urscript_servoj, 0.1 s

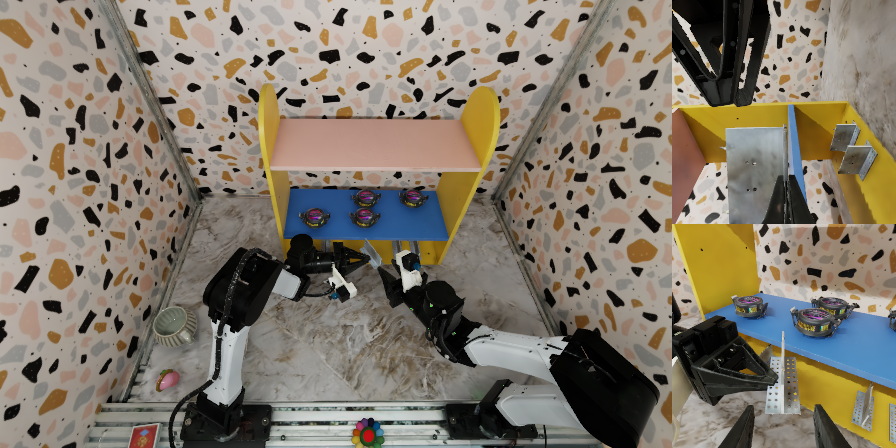R joints 40 76 22 47 10 2, 314 -79 190, 86 49 -13, 50 -87 -1, 41. L joints -25 122 55 67 59 90, 363 -29 153, 9 -100 0, 0 0 -100, 2. Camera -116 65 880, 64 -1 -77, -1 -100 1
servoj([0.6962, 1.3328, 0.3803, 0.8167, 0.1775, 0.0338]) # right
rq_move(146) # right
servoj([-0.4429, 2.1306, 0.9625, 1.1659, 1.0354, 1.5761]) # left
rq_move(249) # left

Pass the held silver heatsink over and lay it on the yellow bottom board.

servoj([0.6890, 1.3754, 0.4131, 0.8129, 0.1693, 0.0283]) # right
rq_move(147) # right
rq_move(255) # left
